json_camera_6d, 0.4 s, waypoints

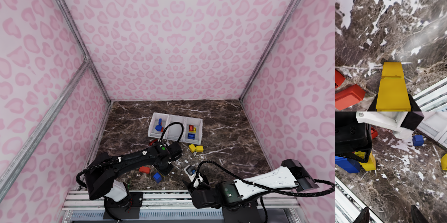R 105 342 714, -50 -6 87, 77 -50 41, 52. L -24 329 788, 2 63 77, 74 51 -44, 31. Camera 889, -1 -64 -77
{"right": {"position": [0.105, 0.342, 0.714], "rotation": [-0.406, -0.865, -0.294, 0.767, -0.497, 0.406], "gripper": 0.052}, "left": {"position": [-0.024, 0.329, 0.788], "rotation": [0.671, -0.582, 0.459, 0.741, 0.510, -0.437], "gripper": 0.031}}

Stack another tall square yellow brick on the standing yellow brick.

{"right": {"position": [0.106, 0.342, 0.714], "rotation": [-0.406, -0.866, -0.294, 0.767, -0.497, 0.407], "gripper": 0.054}, "left": {"position": [-0.043, 0.342, 0.794], "rotation": [0.681, -0.515, 0.520, 0.728, 0.546, -0.413], "gripper": 0.000}}
